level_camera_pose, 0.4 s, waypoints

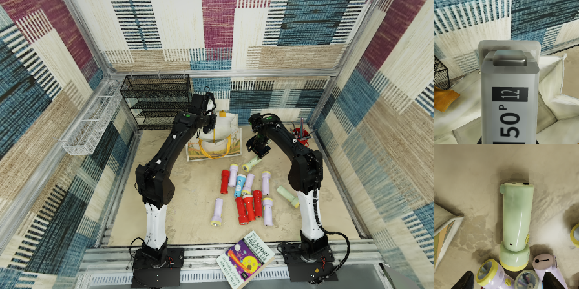R 183 771 558, -9 99 8, 64 12 -76, 60. L -43 598 642, 26 63 73, 94 1 -34, 32. Camera 880, -1 78 63, 100 2 0
R546693389491599508564512424060 L489650411526563573594501466032

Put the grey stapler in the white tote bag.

R546693389492599508565512425060 L496675418529567568590505457000
